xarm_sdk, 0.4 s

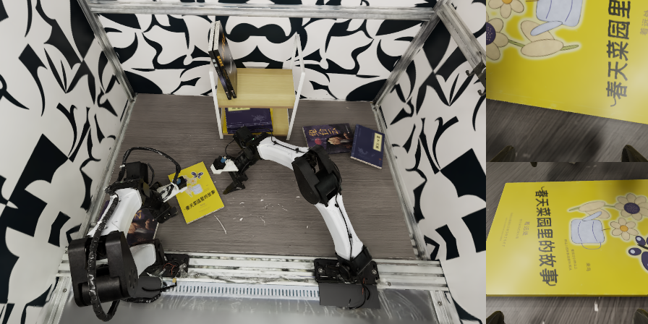R 295 119 34, -40 71 -59, 88 48 -2, 90. L 196 294 36, 23 -27 -94, -80 -60 -2, 77. Camera -125 38 904, 50 0 -86, 3 -100 2
right.set_servo_cartesian([295.3, 118.8, 34.1, -177.8, -54.1, 116.8])
right.set_gripper_position(845)
left.set_servo_cartesian([196.4, 293.7, 36.5, -178.8, -20.7, -53.8])
left.set_gripper_position(720)

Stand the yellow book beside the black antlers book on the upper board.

right.set_servo_cartesian([294.4, 122.2, 14.4, -178.9, -54.1, 117.3])
right.set_gripper_position(850)
left.set_servo_cartesian([197.2, 290.4, 18.2, -179.0, -20.7, -54.2])
left.set_gripper_position(724)
